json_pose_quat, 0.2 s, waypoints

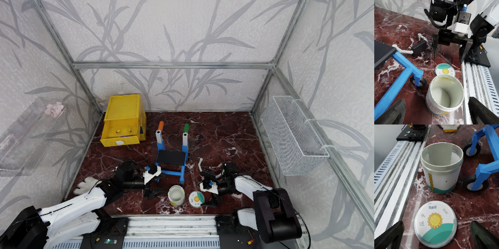R 125 -143 59, -8 86 -50, 100 7 -3, 90. L 152 39 143, 10 -92 -38, -96 -19 21, 80. Camera -119 -61 903, 63 -1 -77, -1 -100 1
{"right": {"position": [0.125, -0.143, 0.059], "rotation": [0.374, -0.596, -0.630, -0.328], "gripper": 0.090}, "left": {"position": [0.152, 0.039, 0.143], "rotation": [0.416, 0.679, -0.480, 0.368], "gripper": 0.080}}

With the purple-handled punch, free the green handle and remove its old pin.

{"right": {"position": [0.157, -0.141, 0.078], "rotation": [0.335, -0.650, -0.612, -0.301], "gripper": 0.091}, "left": {"position": [0.160, 0.047, 0.147], "rotation": [0.421, 0.753, -0.396, 0.316], "gripper": 0.076}}
